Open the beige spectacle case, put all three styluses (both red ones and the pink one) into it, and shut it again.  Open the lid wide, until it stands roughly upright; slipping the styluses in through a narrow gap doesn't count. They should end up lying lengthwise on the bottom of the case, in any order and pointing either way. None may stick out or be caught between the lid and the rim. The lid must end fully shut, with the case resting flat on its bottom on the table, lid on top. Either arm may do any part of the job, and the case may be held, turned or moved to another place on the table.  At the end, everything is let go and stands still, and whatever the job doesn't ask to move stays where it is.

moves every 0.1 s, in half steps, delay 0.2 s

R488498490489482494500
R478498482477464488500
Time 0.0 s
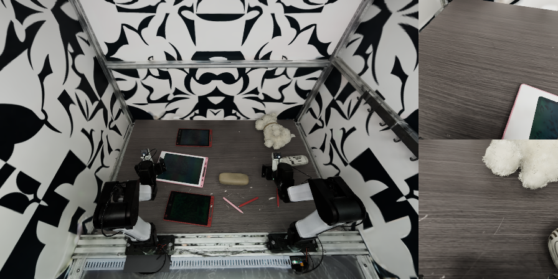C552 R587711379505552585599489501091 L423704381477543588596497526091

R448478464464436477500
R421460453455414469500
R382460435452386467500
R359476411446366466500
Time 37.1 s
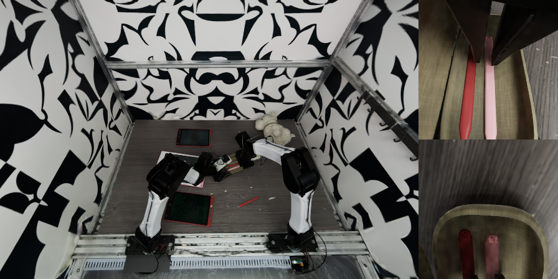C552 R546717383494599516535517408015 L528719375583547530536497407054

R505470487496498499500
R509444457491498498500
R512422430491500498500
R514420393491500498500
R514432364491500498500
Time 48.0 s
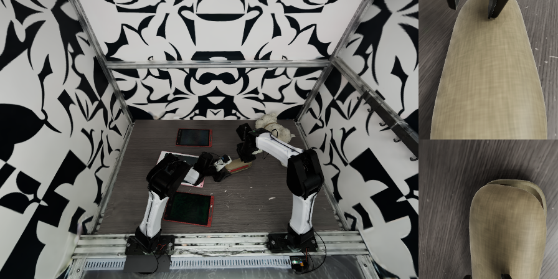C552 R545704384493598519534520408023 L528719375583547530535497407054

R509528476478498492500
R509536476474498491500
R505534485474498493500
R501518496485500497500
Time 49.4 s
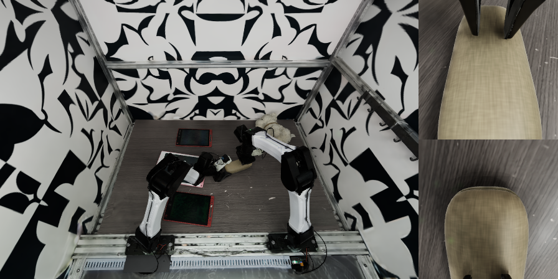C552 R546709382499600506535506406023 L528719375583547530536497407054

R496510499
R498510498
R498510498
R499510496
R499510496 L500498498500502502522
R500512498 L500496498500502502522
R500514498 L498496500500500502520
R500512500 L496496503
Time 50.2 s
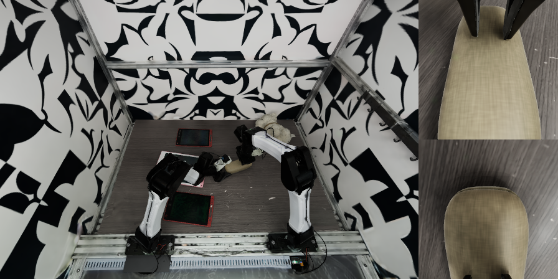C552 R546710381498600504535505406024 L529719374584547528534497406074

R502514498 L498496502
R502514498 L498496502500498502500
R505492493498498498500 L480486492500500502500
R508470488495498497500 L462474483498504502500
R516428487493496495520 L438444468496506503500
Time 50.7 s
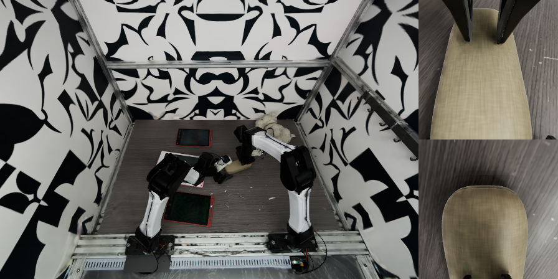C552 R546710381498600504535505406024 L529719374584547528534497406075

R525386484491494496520 L423416465494506501500
R529356504500498500527 L427382483502500498500
R536352515508502500518 L444350504514496491500
R533396503504502499509 L480356523527500484500
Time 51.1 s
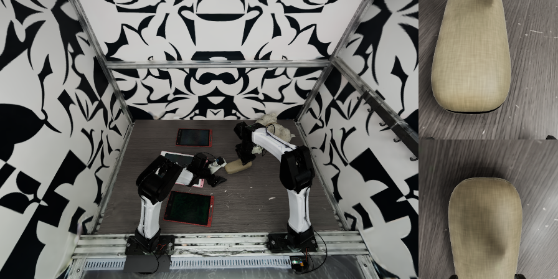C552 R547697384497600503536504407055 L514716366578558523537486408075

R526438486 L504376528533504481500
R518468478 L516408527533508483500
R512474481 L518416529533508483500
R510474490 L521412532537508480500
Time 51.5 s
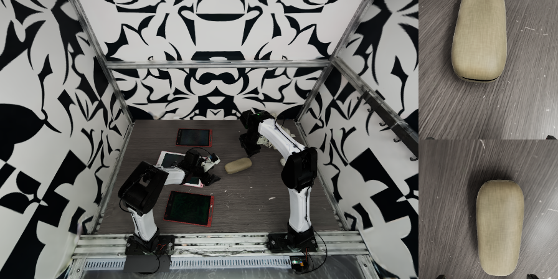C552 R549690385497600503535504406060 L510710364577560523539484409075

R509474492 L522408536537508480500
R507474496 L522410536537506480500
R506474499506500501500 L520418537533504483500
R505476503508500500500 L517438533528502486500
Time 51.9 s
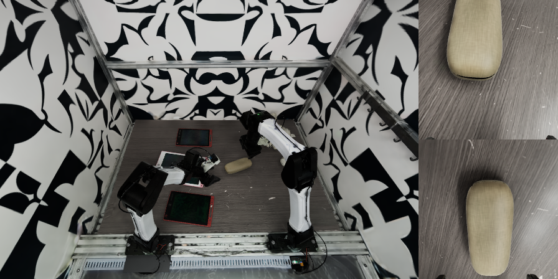C552 R550690383498600501535502407060 L511707365579557524537487408075

R505478503508500500500 L514460526518500490500
R503480504506500501500 L508478517513500493500
R503488504 L504488511507500496500
R503496504 L501494506
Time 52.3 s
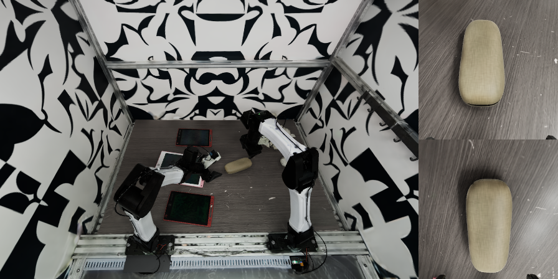C552 R550687383497600503536504407060 L513700368582550528535495407075

hold
hold
L500504500
L500504500
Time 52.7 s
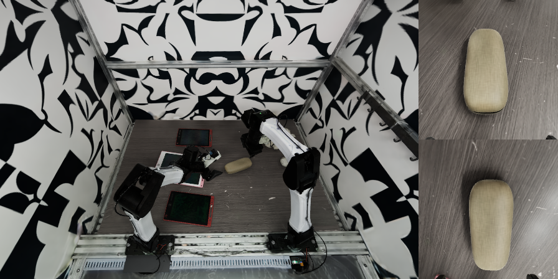C552 R550686383497600504536505407060 L513699369583548529535496406075

L500504500
L500504498
L500506498
L500506498
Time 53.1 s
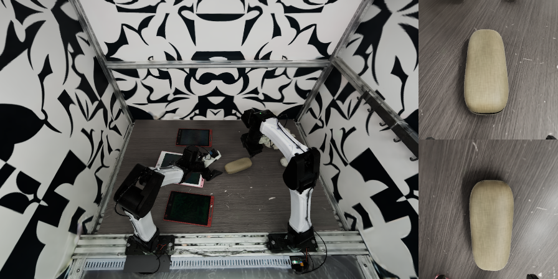C552 R550686384497600504536505407060 L513699369583548529535497406075

L500506498
L500506498
L500504498
L500506498
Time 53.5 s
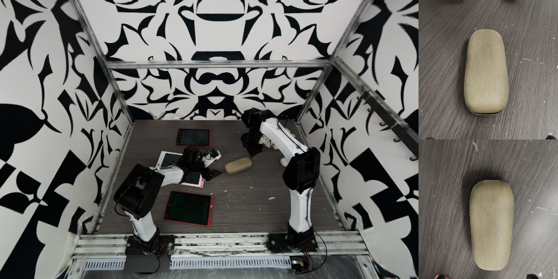C552 R550686383497600504536505407060 L513699369583548529535497406075

L498504498
L500504498
L500504498
L500504498
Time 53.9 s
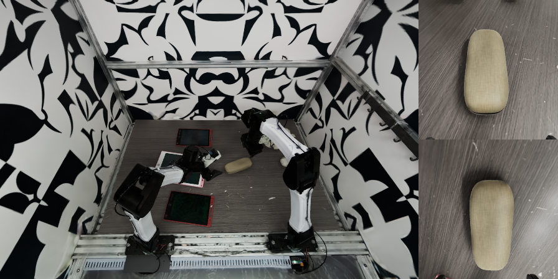C552 R550686383497600504536505407060 L513699369583548529535496406075

done
